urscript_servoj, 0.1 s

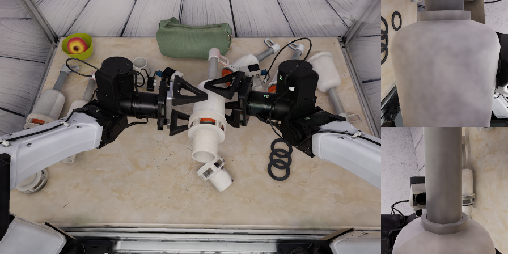R joints 22 86 48 17 -47 79, 338 -41 216, 33 91 -24, -16 -20 -97, 70. L joints -25 95 52 27 65 -83, 295 -5 226, -3 -99 -12, 12 -13 98, 85. Camera 5 1 695, 47 2 -88, 1 -100 -1
servoj([0.3820, 1.5093, 0.8340, 0.3024, -0.8212, 1.3740]) # right
rq_move(47) # right
servoj([-0.4429, 1.6504, 0.9052, 0.4667, 1.1363, -1.4487]) # left
rq_move(3) # left

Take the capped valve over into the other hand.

rq_move(94) # right
servoj([-0.4918, 1.6988, 0.9250, 0.5449, 1.0688, -1.5003]) # left
rq_move(0) # left
